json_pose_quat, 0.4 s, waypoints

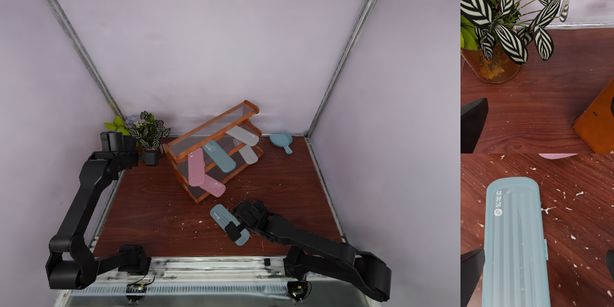R 174 -93 100, 49 42 -76, 64 -77 -2, 85. L 355 306 298, 76 0 -65, -1 -100 -1, 86. Camera -118 -68 878, 63 2 -77, 1 -100 -1
{"right": {"position": [0.174, -0.093, 0.100], "rotation": [0.125, -0.885, -0.314, -0.320], "gripper": 0.085}, "left": {"position": [0.355, 0.306, 0.298], "rotation": [0.004, -0.907, 0.005, -0.420], "gripper": 0.086}}

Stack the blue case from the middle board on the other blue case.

{"right": {"position": [0.303, -0.079, 0.207], "rotation": [0.113, -0.889, -0.306, -0.321]}, "left": {"position": [0.355, 0.305, 0.298], "rotation": [0.003, -0.907, 0.005, -0.421]}}
